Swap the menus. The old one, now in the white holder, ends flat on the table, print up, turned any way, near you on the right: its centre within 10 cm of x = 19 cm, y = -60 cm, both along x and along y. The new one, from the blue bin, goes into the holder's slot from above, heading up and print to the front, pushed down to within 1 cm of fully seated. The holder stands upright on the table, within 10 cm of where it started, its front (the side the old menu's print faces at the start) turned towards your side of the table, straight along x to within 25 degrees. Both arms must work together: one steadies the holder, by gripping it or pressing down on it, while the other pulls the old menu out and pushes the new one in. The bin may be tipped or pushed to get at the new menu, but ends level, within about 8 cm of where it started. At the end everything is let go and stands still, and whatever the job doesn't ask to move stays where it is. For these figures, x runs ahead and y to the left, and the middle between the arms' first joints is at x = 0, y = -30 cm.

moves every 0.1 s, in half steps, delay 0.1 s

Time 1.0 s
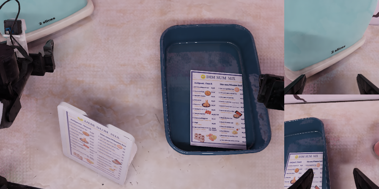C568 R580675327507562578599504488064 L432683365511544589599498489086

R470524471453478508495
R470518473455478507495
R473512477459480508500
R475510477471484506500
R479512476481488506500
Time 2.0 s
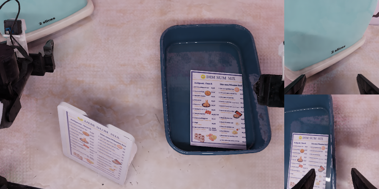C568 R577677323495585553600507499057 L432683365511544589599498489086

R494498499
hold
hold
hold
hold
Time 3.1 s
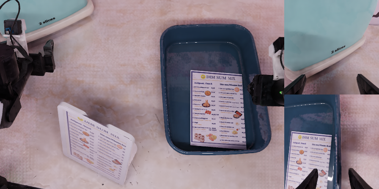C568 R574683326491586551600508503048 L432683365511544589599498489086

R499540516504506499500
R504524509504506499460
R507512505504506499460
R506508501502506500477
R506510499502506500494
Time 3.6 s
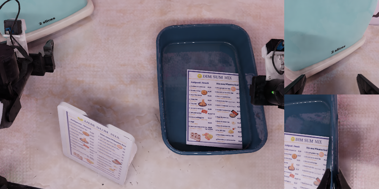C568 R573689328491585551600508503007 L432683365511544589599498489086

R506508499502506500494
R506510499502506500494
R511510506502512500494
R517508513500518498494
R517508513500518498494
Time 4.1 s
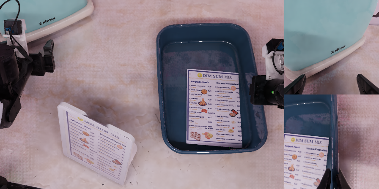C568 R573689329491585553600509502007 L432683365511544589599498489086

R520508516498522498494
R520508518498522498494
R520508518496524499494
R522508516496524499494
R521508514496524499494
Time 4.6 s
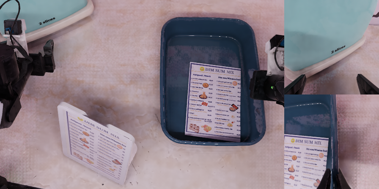C568 R574689332495584554600509496007 L432683365511544589599498489086

R521508514496524499494
R520508510496522499494
R518508507496518499494
R515508501496514499494
R512510500496512499494
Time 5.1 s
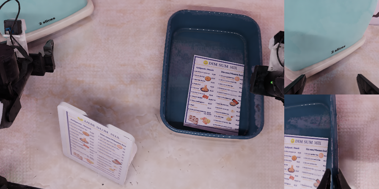C568 R576689334499584555599509488007 L432683365511544589599498489086

R512508500496510499494
R512508500496510499494
R510508498496508499494
R509508496496508499494
R507508494496506499494
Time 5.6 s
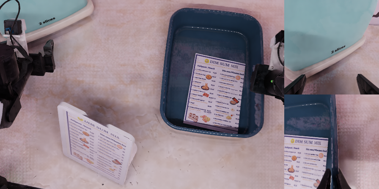C568 R576689335501584555599509485007 L432683365511544589599498489086

R507510494494506499494
R507508494494504499494
R505508493496504499494
R504508491
R502508489
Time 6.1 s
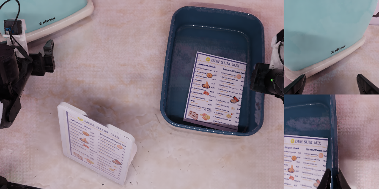C568 R576689336502584555598509483007 L432683365511544589599498489086

R502508489
R502508491496502499524 L501498477487492495500
R502508491496502499524 L503496456473486489500
R502508491496500499522 L502490438464478483500
R496498499500496500505 L504490430457474480500
R494468501504494501505 L499504427449470480500
R493446497504494501500 L496516421445468481500
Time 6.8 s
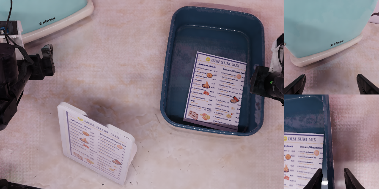C568 R577691333504586550598507480034 L433679357508555583599490497086

R489422494506492501500 L493520416441468481500
R487394497511490502500 L494518411441468481500
R470386492515482503500 L494512411445468481500
R451394481513472505500 L497508413447470482500
R451422479509472506500 L494508430459476488500
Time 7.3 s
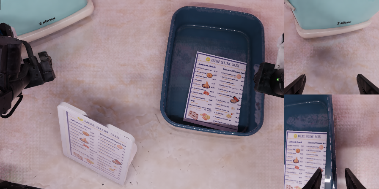C568 R576681330503586551598507481036 L433679346504577564596480518086

R440428477510468508500 L499504433461476488500
R436426476510464508500 L503498432460478486500
R441430481512466508500 L505494444469482486500
R437420480514464509500 L507492443466480484500
R432418477514462509500 L508496437462478483500
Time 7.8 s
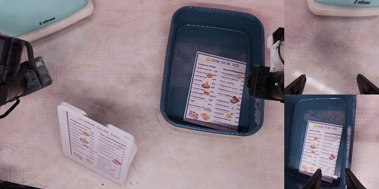C568 R568672325492586550599511496036 L432680336503589546591479535086

R439428480514466507500 L508494447466482484500
R434422477516462509500 L509496445464482485500
R431422471515460511500 L508500441458480484500
R440428477514466509500 L508498449465482487500
R434424475515464511500 L508496449462480485500
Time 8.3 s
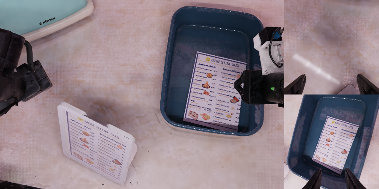C568 R559664320480584550598515514036 L434680329507595529585479548086

R429426470515462511500 L507496445460478484500
R435432472514466509500 L507494454465480487500
R429430470515464511500 L509494453462478485495
R424430467515462511500 L510494451460478484495
R431434471515466511500 L508494458465480487500
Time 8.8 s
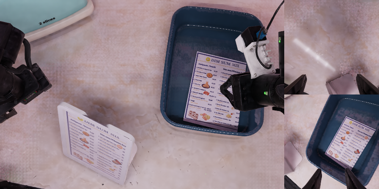C568 R549657315468582547594519530036 L435680323513598512578482560083

R426434468517464513500 L510494457462480485500
R423434465517464513500 L512494457460478484500
R430438467515466513500 L511492463462480485500
R424436467515466513500 L512492461460480486494
R419438465515466513500 L516490460458480484494
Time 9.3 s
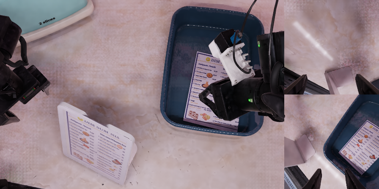C568 R537652310457580542586522546036 L436681319521598496569488571080

R426442468515468513500 L515490462463480487500
R422444467515468515500 L516492458460480486500
R420444467515468515500 L519492455458478484500
R425446470515470515500 L516490460460480486500
R421444471516470517500 L520492457458478484500
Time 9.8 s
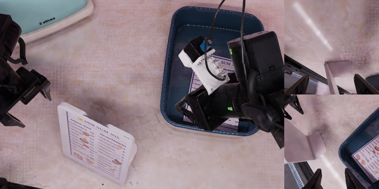C568 R524649304448578535575523562036 L438682315530593481561497579076

R417448474514472518500 L525492454456478484500
R422450477514474518500 L524490456458478486500
R418452478514474518500 L525492454456478484500
R421456481512476518500 L525494454456478484500
R421456481512474518500 L527496452456478486500
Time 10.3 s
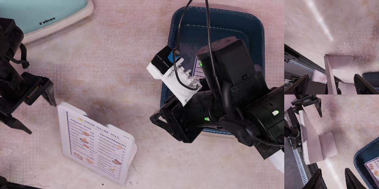C568 R512646298440575528564523573036 L442684312540586469553506585076

R441456490511482516500 L519494455463482489500
R449456492509484516500 L517490456465484491500
R453456491509484516500 L516490458466486493500
R451458492509484516500 L516492456466486493500
R455460491509484514500 L514492456466486495500
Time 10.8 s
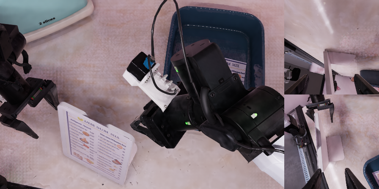C568 R503645296436573524557524579036 L445686309548579463548512587076

R460460492509486514500 L512490459468488494500
R462460493509488514500 L511488463471488496500
R464460493509488514500 L511488463471490496500
R464462493509488514500 L509488463471490496500
R464460495509488514500 L509488465471490496500
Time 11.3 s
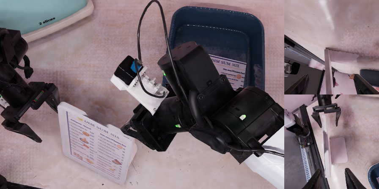C568 R499644294435573521553524582036 L447687307552576460545516588076

R469462496507490515500 L507488466473490497500
R473462499507490515500 L505486466475492499500
R480464500507492515500 L504484469477492499500
R479462498507492515500 L502484471478494500500
R482462500509492513500 L502484471478494500500
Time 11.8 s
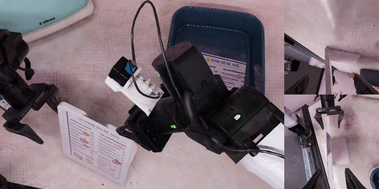C568 R497644294434572520551524583036 L447687306553574458544518588076

R482464500507492513500 L502484471478494500500
R484468499506494511500 L503486473480494500500
R487480498506494507500 L501488477484496499500
R493492497 L501492484488498500500
R498496498 L500494490494498501500
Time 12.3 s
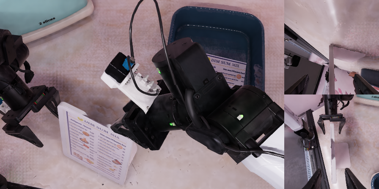C568 R495640294430568520548525584036 L448686304554571455542524588076

L499498496
hold
hold
hold
hold
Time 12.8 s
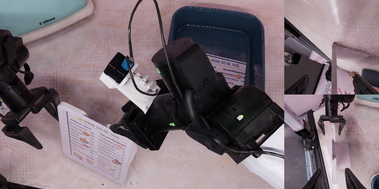C568 R495640294429567520547524585036 L448686302555569453541527587076

R521498504500494500490 L511498496502502500490
R542494508500486500490 L522496489502500500490
R561492510498480500482 L533494483502500500488
R569494508498476498488 L540492484506500499493
R546504495493478497494 L542492487508500498490
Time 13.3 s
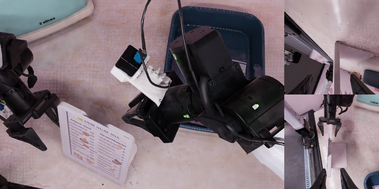C568 R500637297427566518542522588018 L450685299554568451541530586061

R523514481491482496500 L541494492507498496493
R510516478491490496500 L530498498505498497460
R506514480491494498500 L520500506505498497460
R505512487491496498500 L512502510506498499465
R506512489491498498500 L509500506506500499485
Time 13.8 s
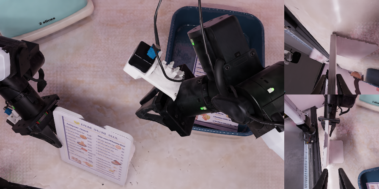C568 R505637298426566514536522591015 L455684297554569451541529587016

R504510491491500498500 L507500507506500499486
R503508495 L507500507506500499486
R504508499 L507500505
R502506500 L517502503504496497490
R500506500 L529502500504492497490
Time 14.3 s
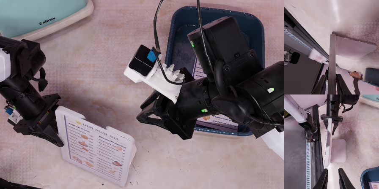C568 R505637296426567511535524591015 L456684297555569453540528587015

R500506500 L534504497502488498490
R500506502 L534504497500486500490
R500504502 L529506500500486500490
L519504504500488500490
L515506505500488500490
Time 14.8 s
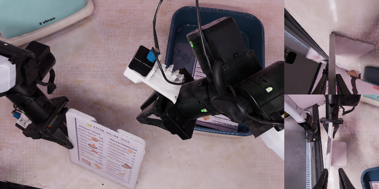C568 R505638296427567510535525590015 L461684296557570457536526590014

L517506505500490500490
L519506504500490500490
L521506504500490500490
L515508505500490500490
L509508506500492500490
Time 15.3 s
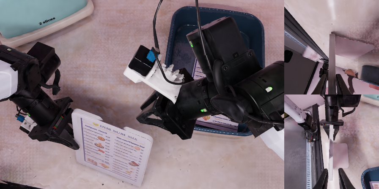C568 R505638296427567510535525590015 L464684296559570459532526591014

L505508505
L503508505
L501508506
L501508506
L501508506
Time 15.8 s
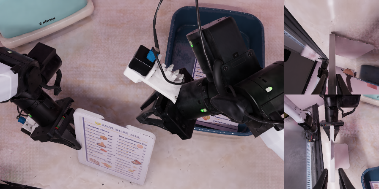C568 R505638296427567510535525590015 L465684296560570461529527592014

L499508504
L498506502
L498506502
L498506502
R473514499 L496506503
R447528501 L496506503
R439532502 L496506503
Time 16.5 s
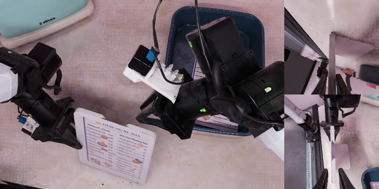C568 R503639296427567510535525590015 L466684296561569461529526592014

R431538512 L496506503
R429536523506506501500 L496506503
R444526524506506501500 L498506502
R459528519506506501500 L496506503
R476528513506506501500 L496506503
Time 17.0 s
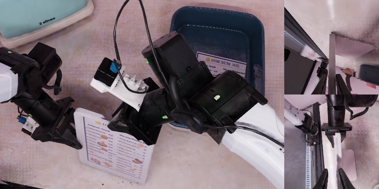C568 R491647296427568507534527590015 L466684296561569461529526592014

R485532505506504501500 L496506503
R488530500506504501500 L496506503
R486510491507502503500 L498506502
R485498478506502501500 L498506502
R490494471 L496506503
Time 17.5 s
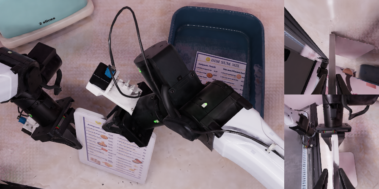C568 R488652296426567510535525590015 L466684296561569461529526592014

R494492473 L496506503
R501486484 L496506503
R503478485 L496506503
R503470487 L496506503
R504462489 L496506503
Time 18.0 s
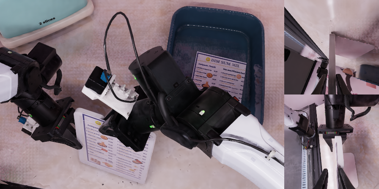C568 R487652295427568512537523590015 L466684296561569461529526592014

R501456494 L498506502
R500456500 L496506503
R500464502499494504486 L496506503
R501474504499494504486 L496506503
R498478500499492506500 L496506503
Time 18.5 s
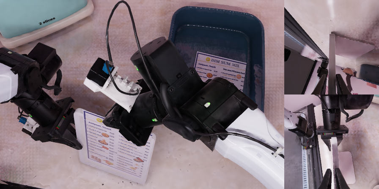C568 R489648296429569514540523589004 L466684296561569461529526592014

R498478500499494506500 L497506505
R501472506499496506500 L497506505
R504468507499496504500 L497506505
R507448513 L496506503
R510430518 L496506503
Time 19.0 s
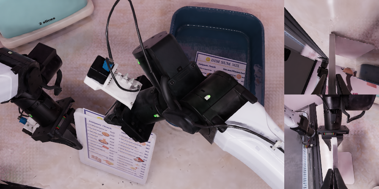C568 R489647298428569510536524590000 L466684296561569461529526592014

R509440514 L496506503
R507466507 L496506503
R506492499 L496506503
R504500497 L495506503
R504500497 L495506503
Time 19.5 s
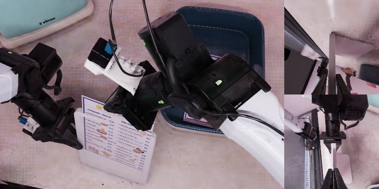C568 R490639300427567511536524590000 L466684296561569461529526592014

R504498497 L496506503
R504498497 L496506501
R502496498 L496506503
R502496498 L496506503
R500496500 L496506503
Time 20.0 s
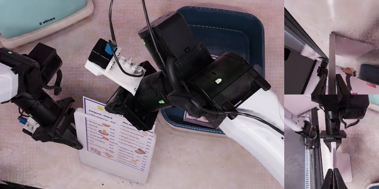C568 R490639300427568510535524590000 L466684296561569461529526592014

L496506503
L495506503
L495506503
L495506503
R502460510501502504500 L496506501
R504422522502502508500 L496506501
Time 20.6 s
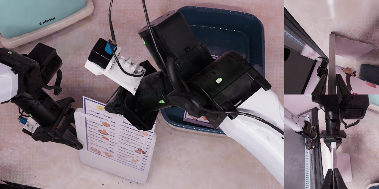C568 R490639300427568510535524590000 L466684296561569461529526592014

R516390527505504513500 L496506501
R526384525505504515500 L495506503
R542398516503506516500 L495506503
R548404515504506520500 L496506503
R557406511507506525500 L496506501
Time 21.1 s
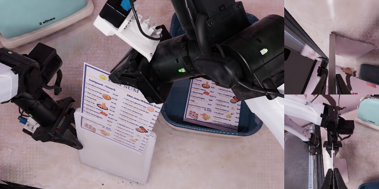C568 R494617305421560516536524590000 L466684296562568461529526592014

R561402508508508529500 L496506501
R563392508510510531500 L494506501
R566374505515510532500 L494506501
R579374496517512531500 L496504501
R587392486514508530500 L496504499
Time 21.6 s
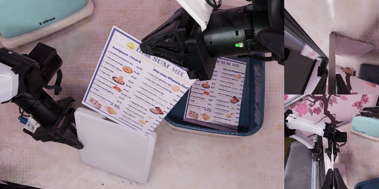C568 R507599309414544524538526589000 L466684296562568461529526592014

R585454487500510522500 L496504499
R581488488493512518500 L494504501
R575508487491512514500 L494504501
R568518492492514510500 L496504501
R565532499491516506500 L496504499
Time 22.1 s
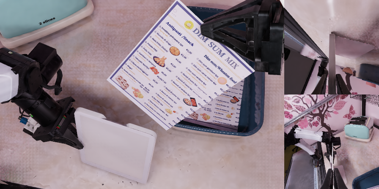C568 R526592309413534534546535582000 L466684296562568461529526592014

R564544503487518505500 L496504499
R543530499493510504500 L496504501
R541534500495510503500 L496504501
R542542498492512502500 L496504501
R553556497488516502500 L496504501
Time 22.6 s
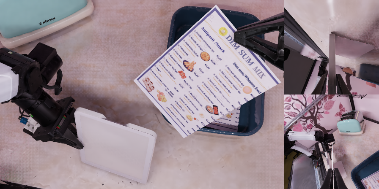C568 R537600310416536541555545571000 L466684296562568461529526592014

R540538498494512499500 L496504501
R536542495494510499500 L496504501
R539548492492512500500 L496504501
R549566492486516501500 L496504501
R538546494490512502500 L496504501
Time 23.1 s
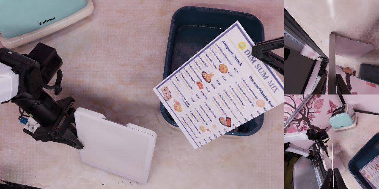C568 R547610309421540547562554558000 L466684296562568461529526592014

R533548491492510502500 L496504501
R534554487490510500500 L496504501
R542568483486514501500 L496504501
R532550487490510500500 L496504501
R529552482490510500500 L496504501
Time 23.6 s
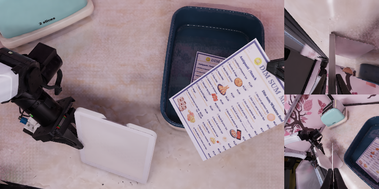C568 R556622308426544550566562543000 L466684296562568461529526592014

R532558477488510500500 L496504501
R539574472484514501500 L496504501
R531556479487510498500 L496504501
R525558474487508498500 L496504501
R527562470487510498500 L496504501
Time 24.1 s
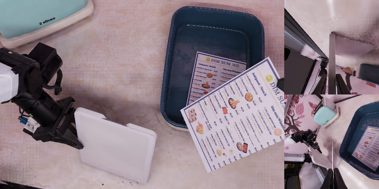C568 R563632305429547552567568529000 L466684296562568461529526592014

R529578463482512502500 L496504501
R524562469486510501500 L496504501
R514552471490506500500 L496504501
R510544471492504500500 L496504501
R508544470490504500500 L496504501
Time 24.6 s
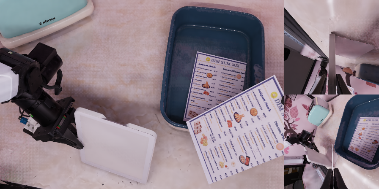C568 R568642301431549553566574517000 L466684296562568461529526592014

R507540472491502498500 L496504501
R503534475491502498500 L494504501
R501530475494500499500 L494504501
R501528477494500499500 L496504501
R500528478494500499500 L496504499
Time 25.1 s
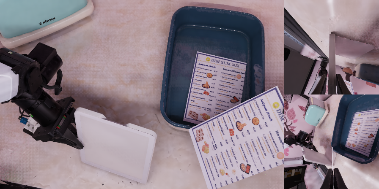C568 R570647298432551554565576510000 L466684296562568461529526592014

R500528478494500499500 L496504499
R498528478492500500500 L496504501
R496522480494500499500 L496504501
R494518483 L496504501
R493514485 L496504501
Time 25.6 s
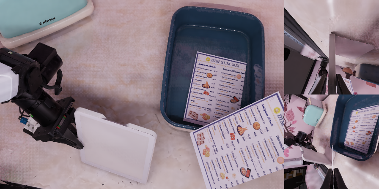C568 R571650296433551554564577507000 L466684296562568461529526592014

R493512487 L496504501
R493512487 L496504501
R493512487 L496504501
R494510489 L496504501
R496506491 L496504501
